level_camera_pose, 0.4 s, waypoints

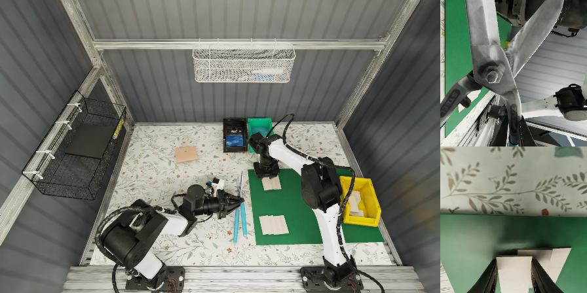R 187 879 503, 10 99 0, 99 -10 8, 35. L 59 772 340, 97 16 20, 12 -97 20, 13. Camera 900, -2 79 61, 100 2 0
R547720376510599500599490508035 L515693335597516520512403520013

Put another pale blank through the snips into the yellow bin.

R545704374498600501595502470024 L515693335597516520512403520000
